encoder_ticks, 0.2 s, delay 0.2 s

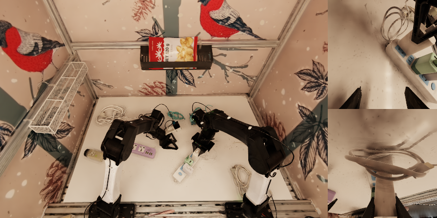R joints 29 108 80 -67 -18 70, 256 -104 84, -24 23 -94, -66 -75 -1, 27. L joints -25 123 80 -35 54 44, 320 7 54, -24 -77 -59, -90 -4 43, 61. Camera -119 68 882, 64 0 -77, -1 -100 -1
2376,3279,2959,1281,1843,2842,27,1767,3447,2953,1655,2664,2553,61

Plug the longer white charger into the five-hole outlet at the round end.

2376,3297,2922,1334,1845,2844,0,1767,3447,2953,1655,2664,2553,60
